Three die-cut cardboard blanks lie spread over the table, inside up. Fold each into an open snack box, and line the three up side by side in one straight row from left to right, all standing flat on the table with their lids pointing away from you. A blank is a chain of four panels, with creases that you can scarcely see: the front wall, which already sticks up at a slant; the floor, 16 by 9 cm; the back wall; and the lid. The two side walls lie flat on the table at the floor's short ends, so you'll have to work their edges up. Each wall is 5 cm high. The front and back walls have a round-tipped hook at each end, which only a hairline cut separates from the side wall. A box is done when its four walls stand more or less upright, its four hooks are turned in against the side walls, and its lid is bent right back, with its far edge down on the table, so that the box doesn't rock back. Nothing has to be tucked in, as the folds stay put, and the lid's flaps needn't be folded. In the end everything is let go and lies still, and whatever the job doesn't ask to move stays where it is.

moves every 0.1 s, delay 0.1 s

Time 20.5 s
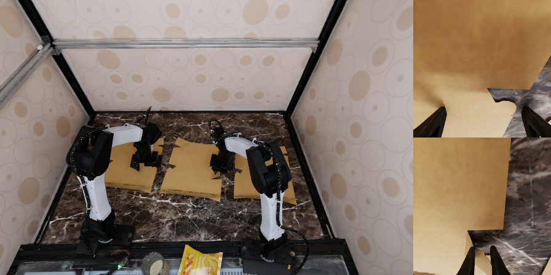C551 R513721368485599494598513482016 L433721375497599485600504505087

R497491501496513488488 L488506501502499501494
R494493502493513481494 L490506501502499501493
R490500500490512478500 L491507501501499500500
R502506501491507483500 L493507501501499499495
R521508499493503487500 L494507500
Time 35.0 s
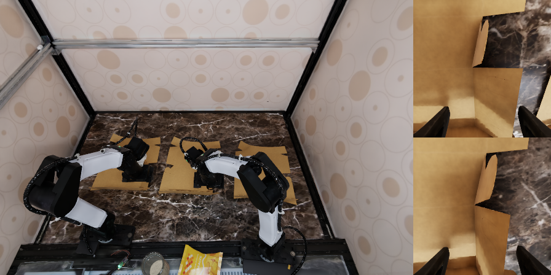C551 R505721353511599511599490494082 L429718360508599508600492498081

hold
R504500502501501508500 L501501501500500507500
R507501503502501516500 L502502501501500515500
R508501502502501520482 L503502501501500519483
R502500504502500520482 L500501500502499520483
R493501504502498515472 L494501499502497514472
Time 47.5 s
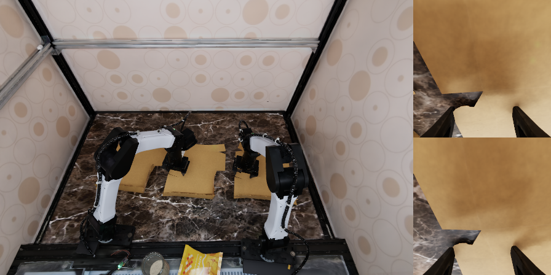C551 R543723367494600493597504476067 L465721371492599490598505480066

R501507495504500522494 L495506496504499524495
R500507496505499523492 L495506496504498526492
R501507496505499523494 L494506495504498526494
R502508495504498519493 L494508495504497523493
R503509494504497515495 L496509494503497519500
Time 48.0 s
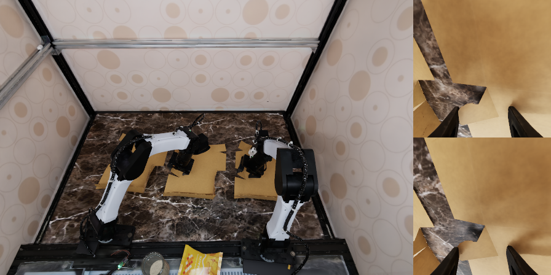C551 R543721368464593501590535474057 L466718372464593498591535479056

R502500495501496504518 L497500496501496508518
R501490497498496495520 L498490497498496499520
R504494498494497482519 L500494497494496486520
R507499498492499473509 L504498497492497476509
R502502500491500471500 L507502496491499469505
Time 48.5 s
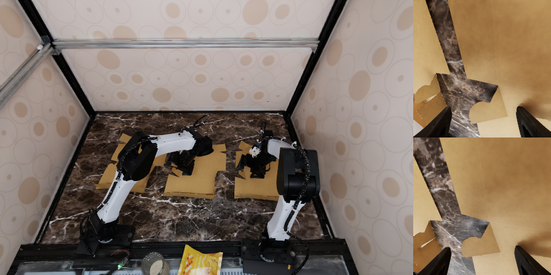C551 R543719368462592501590537477079 L464716372456590498588543481079

R503507498490502469500 L510505497491501466500
R508507497492504477500 L511502499494502474500
R510503497495504485500 L511499500497502482500
R510498498498504492500 L511496501499503489500
R507496501499503495500 L510495501501502492500
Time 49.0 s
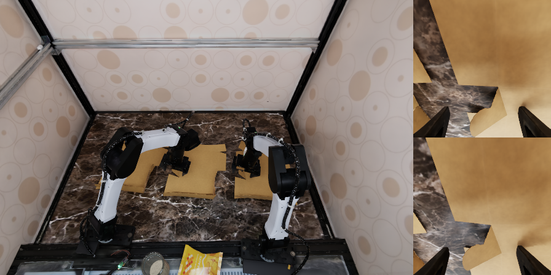C551 R542721367487599493597511478082 L463719371481597488597517482081

R505496502500503496500 L508494501502501493500
R504496502500502497500 L504494500501501495500
R503497502 L502493500501501497500
R501498501 L501494501
L499496500
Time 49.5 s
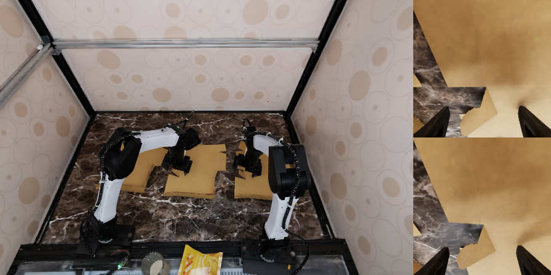C551 R543721368490599493597508476082 L466719371487599489598510480081

L498498500
L498499499
hold
hold
R496501505499489493490 L497501505499489493490
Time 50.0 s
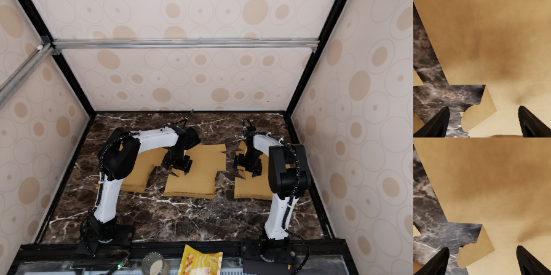C551 R544720368491599493597507475082 L466718371488599490598510480081

R493502510498478485490 L495502510497479485490
R492503509497479481479 L495502510497480481479
R495504501496486481484 L498501511498486480484
R503504496496494486473 L506501507500494485473
R507503496497498491480 L511502505501498489480
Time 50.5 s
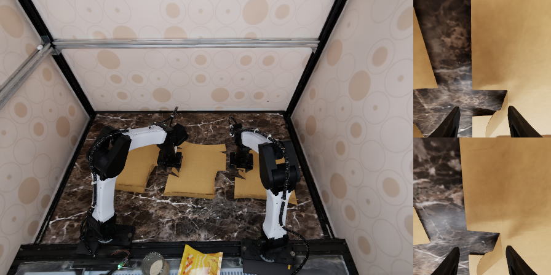C551 R540721371508599492599492493052 L461719373504599486600496498051

R505503498498499495480 L511502504501500493480
R502503498499499497489 L506502504501500496489
R496502499499497499478 L500500504501498498477
R491501500499494500483 L495500503501495500483
R498494500499490505481 L501493503500491505480
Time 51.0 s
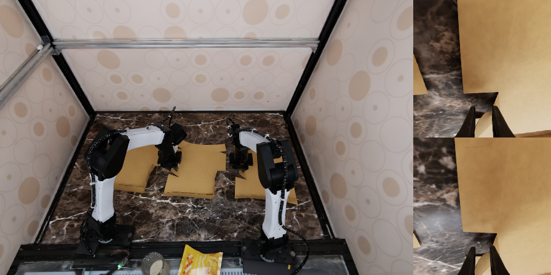C551 R542721371514599491599486494016 L463718374512598487599488499015

R504490501499487511487 L506492502498487512489
R511491501499487516491 L510494502498487518495
R509496500499488521500 L513501499496488521500
R500496496500488516500 L500508499495491517500
R492496491501488511500 L483511503495492512500
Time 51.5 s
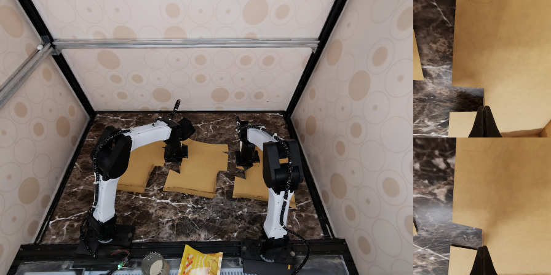C551 R547718372505599489600495504001 L471712377505599491600495508001

R489496491502490506517 L476510502496494509517
R490496493502493504517 L480509503497495507517
R492489497502495504524 L489502499497497506524
R494481499503496503513 L493495497497498505513
R494472499503497503519 L495485497497498504518
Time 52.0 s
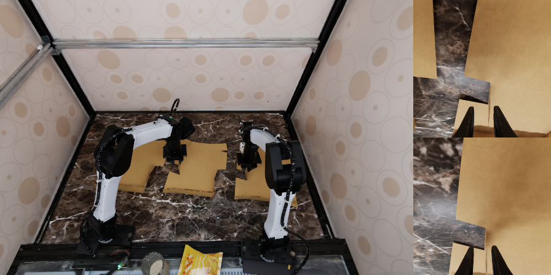C551 R547718370501599488599500510026 L466712378500599488599502514026

R494464500503497503513 L497478500499498503512
R491468480509503500540 L493481480505505500540
R488477456513509497534 L488487459511511498535
R486485437517515495535 L485490442516516496536
R486489442522519494519 L493490447522519492519
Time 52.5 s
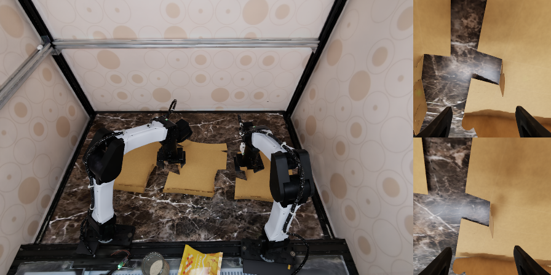C551 R545709360502600494600498508080 L462707367498600490600503508079

R492493472519517496509 L502494476518513493509
R497497495513513498500 L507499499512506495500
R501500509507509499500 L510502515507501498500
R502503507505505499500 L506506513505500500500
R502503504503503500500 L502506509
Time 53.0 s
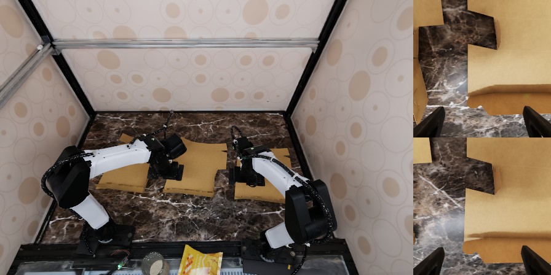C551 R541707349507599509600494494093 L461703355505600506600495493093

R502503503 L501506507
R501503502 L501506505
R501502501 L500505503
L500502502
hold
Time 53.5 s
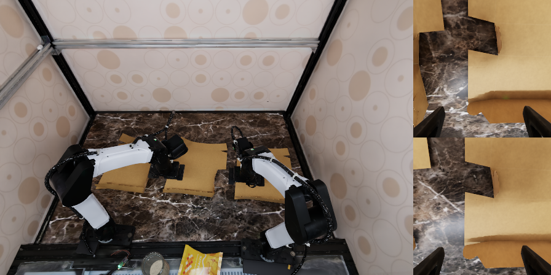C551 R541708350507599511599494492093 L461705356504600508600497493093

hold
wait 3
R499516499500502500500 L502517502499502500500
R499534499500504500500 L503534505500504499500
R499540500500504500500 L502542503499503500500
R498537504501503500500 L502539501
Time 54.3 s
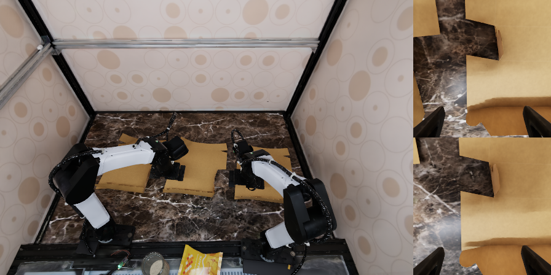C551 R542714348507599509599494490093 L461711357503600507600498491093

R497525509503502501500 L507525503501501497500
R497517510504501501500 L509516503502501496500
R498513508 L508512502502501497500
R500512505 L506511499
R501511503 L504510498
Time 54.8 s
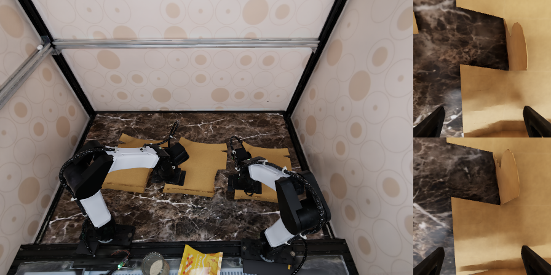C551 R542723349507599511599494488093 L461720358503600508600498490093

R501509502 L503510497
R500507502 L502507497
R500506501 L501506497
R504506499498500499490 L504505495499500500490
R508506497499500500490 L507505494499500500491
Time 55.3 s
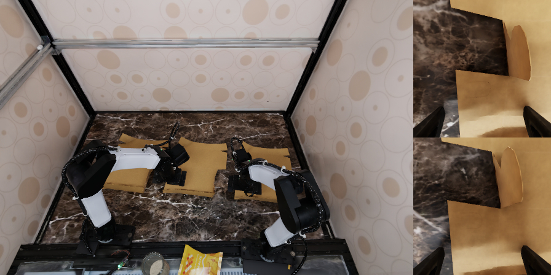C551 R542724349507599512599495487091 L462722359504600508600497490091

R509506497498500500490 L508506494499500500490
R508506496499499500495 L509506494498500500494
R507507497499499500494 L508507494498500501493
R506508496 L506507494
R504508496498499501495 L505508494499500502500
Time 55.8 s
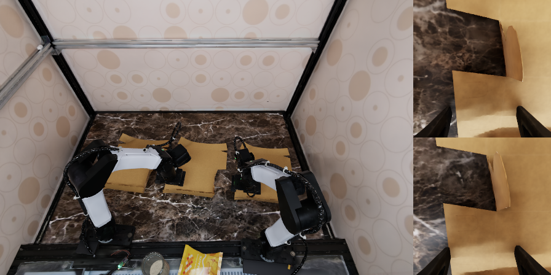C551 R543724349504599512599497487077 L463722359502600509600499490075

R503509496 L503508495499500503500
R502509496498499502494 L502509495499500504495
R501510496498500502495 L501509495498500504495
R500510496498500504494 L498510495498499505495
R500510496498500505495 L496510495499499507500
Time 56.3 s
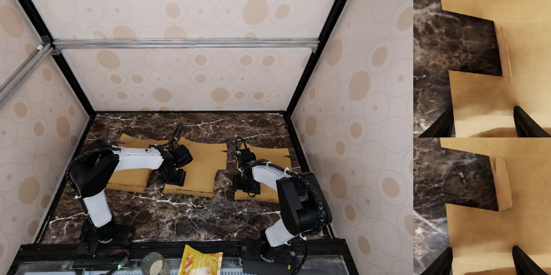C551 R542724350502599513599500488071 L463721359500600509599501489069

R500510495499500509493 L495510495500499511495
R501511494499500512495 L494510494500499515500
R501509494500500517492 L493508494501499521493
R501508494500500521494 L494507494502499525494
R502508494500499523491 L494507494502499527492
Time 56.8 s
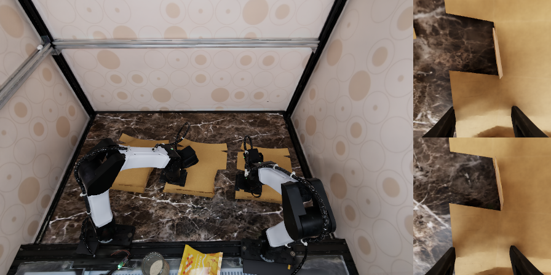C551 R542723350486598516598516488064 L463720359486598511598515490063

R502508493500499523494 L495507494502499527494
R504510493500498518492 L496508494502498523493
R504510493499498514495 L497509494501498519495
R504501495498498503518 L498500495500498508517
R502491496496498495520 L500490497498498499519
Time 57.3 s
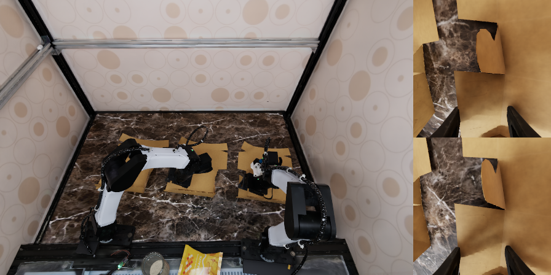C551 R541720350458589520589545488058 L464718359459590515590543489058

R504495497494498481519 L501493498496498486519
R504499499493500473508 L506498498495498476509
R500502501494500471500 L509502497495499468505
R503504502495502470500 L512505497495500466500
R507504502496504478500 L514503498497502474500
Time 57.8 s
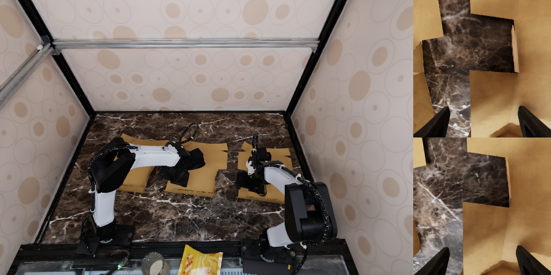C551 R541720350479597515597523491081 L460718359473596511595528491081

R508503501497505487500 L516500500498502483500
R507500501499504494500 L517497500500503490500
R503499502499503497500 L511496498500502494500
R500499502 L507496497500501496500
R499499502 L505496496499501497500
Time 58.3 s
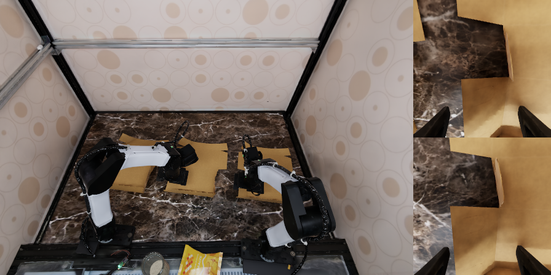C551 R543721350494599513599508487081 L463719360488599510599513491081

R498499502 L504496496
R497499501 L502496497
R497499500 L501497498
R498500500 L499498499
L498500499
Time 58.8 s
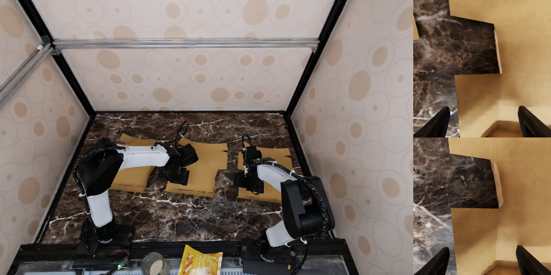C551 R543721350494599513599507486081 L464718359491599509599510490081

L498501499
L498501499
L498501499
L498500499
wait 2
R498501501499500492500 L497501499499501492500
R496502502498500485500 L495503499498502484500
R496502502497501481483 L497501500498502480483
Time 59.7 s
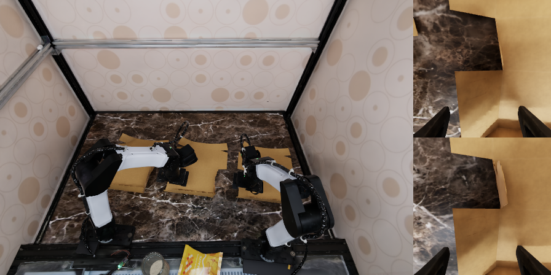C551 R542721350497599512599504488081 L463719357493599508599508489081

R501501500498503480483 L503498508499501478483
R508501498499504485472 L512498510500501483472
R511502496499504490481 L514500508501502488480
R508502497499504494472 L510501507502502493472
R503503498499503496481 L503502506502501495481
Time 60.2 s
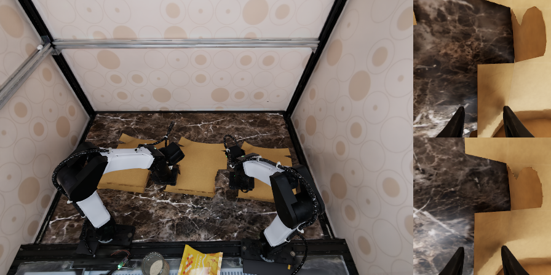C551 R540722351513599510599488488041 L460719357510599505599491489041

R499499499499502498473 L500498506502500498473
R497495499500501499483 L498493507502500499482
R506490497500501503477 L505490506502500503477
R513488495501501507483 L509491505501499509485
R517490494501501510487 L513494505502498512491
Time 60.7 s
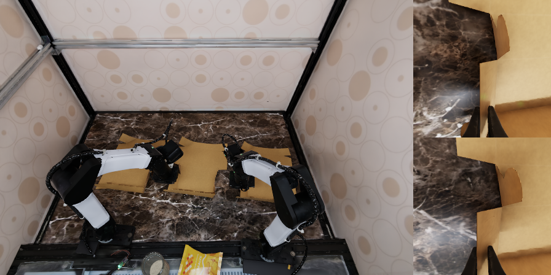C551 R542718351518598509598483486010 L464714357517598506598484486005

R515497495501499513494 L509502501501496516500
R498502493500495510500 L499503497501493511500
R487500493500493506500 L489502494501491507500
R477501493500492503500 L485502497501491504517
R474502493500493503499 L488500500501493502517
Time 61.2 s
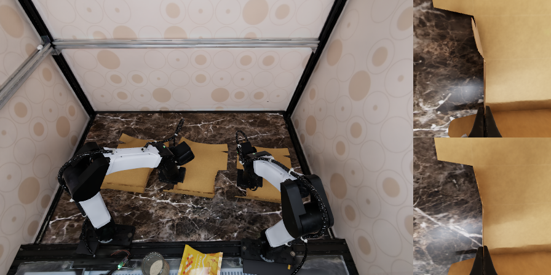C551 R544716350509599511599493486001 L467714355505600507599496488003

R483501495500496502517 L494492503501495501524
R492501497501500502517 L497485504501496501513
R498494498501501501524 L498477505502496501518
R499487499501501501513 L501470507502497500512
R499478499501501501519 L501475503502485501528
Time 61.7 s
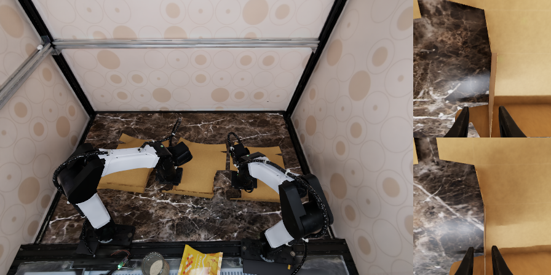C551 R539716349506599510600494492026 L464710353502600506600498491038

R499470499501501501512 L499484496501472504522
R499475493500488503527 L495493489500458508532
R499485484498475505522 L495496485501450510522
R499494477498461507532 L494499487502447511518
R499498474498452508522 L492501488503447511507
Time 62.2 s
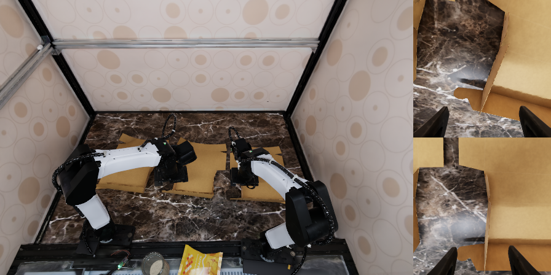C551 R538708349502599513600498504068 L466704350496600506597503525085

R499501473499449508517 L492502493503461509500
R497500475501449508507 L493501498503475507500
R496501481501463507500 L494502502502486505500
R496501487501476505500 L496502504502492504500
R497502491500487503500 L498503504501495504500
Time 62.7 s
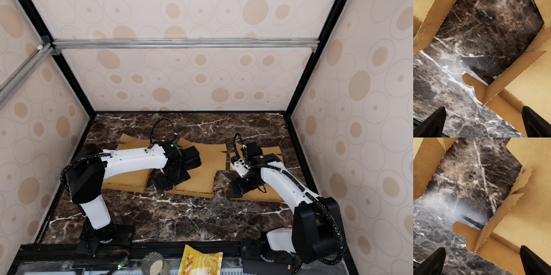C551 R540707343488599511585504552090 L465704347487599505581508558090

R499503492499493502500 L498503504501497504500
R500503492499496502500 L499502503501498503500
R500503492499498502500 L498501502
R500502494
R500500497
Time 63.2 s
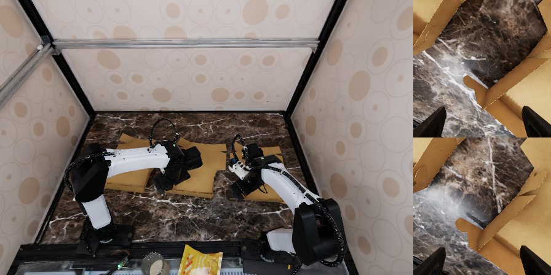C551 R540707341486599510580506559090 L464704348484599506578510561090

hold
hold
hold
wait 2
R497500497500498500500 L499517499500502500500
R494500494500496500500 L498534498500505500500
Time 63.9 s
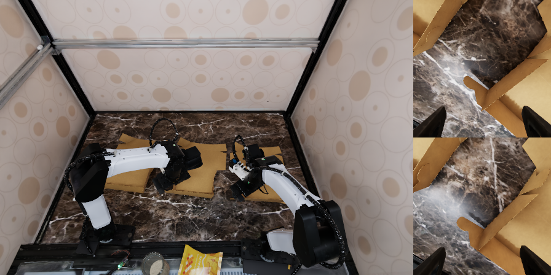C551 R540707341485598510580506559090 L464704348484598506578509561090

R495517493500497500500 L497543498499504500500
R496534493 L500543500500504499500
R497540497 L507530503501502497500
R495536506 L508521504502502496500
R493524513505499501500 L507516504502503496500
